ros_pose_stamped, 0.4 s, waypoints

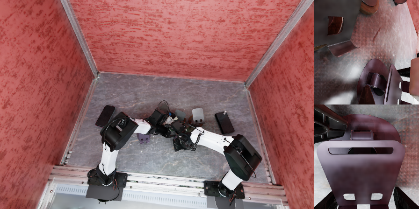R 204 -92 20, 7 -2 -100, 23 -97 4, 69. L 276 -45 15, -3 -82 -57, -55 -46 70, 0. Camera -119 45 961, 54 3 -84, 8 -100 1
right_pose: {position: {x: 0.2043, y: -0.0917, z: 0.0196}, orientation: {x: 0.992, y: 0.116, z: 0.035, w: 0.017}}
right_gripper: {position: 0.0688}
left_pose: {position: {x: 0.2761, y: -0.0448, z: 0.0155}, orientation: {x: 0.847, y: -0.261, z: 0.119, w: 0.447}}
left_gripper: {position: 0.0000}

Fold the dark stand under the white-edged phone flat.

right_pose: {position: {x: 0.2077, y: -0.0858, z: 0.0649}, orientation: {x: 0.992, y: 0.112, z: 0.058, w: 0.003}}
right_gripper: {position: 0.0666}
left_pose: {position: {x: 0.2745, y: -0.0358, z: 0.0298}, orientation: {x: 0.860, y: -0.254, z: 0.103, w: 0.431}}
